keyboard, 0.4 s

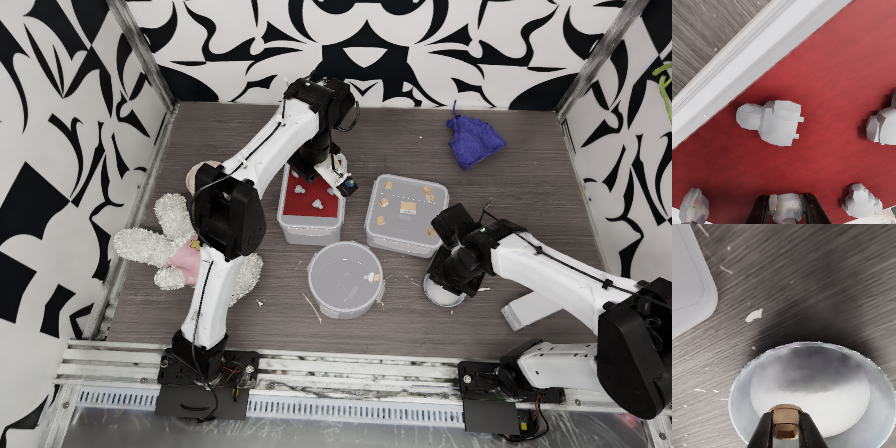R 223 801 284, -8 99 8, 86 11 -50, 13. L -64 718 511, -12 99 9, -68 -2 -73, 20. Camera 843, -1 88 47, 100 1 0

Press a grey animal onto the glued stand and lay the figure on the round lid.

R> a40 r66 w23 i22 q20 j16 x13 L> d18 r30 w4 i7 q7 l12 x20
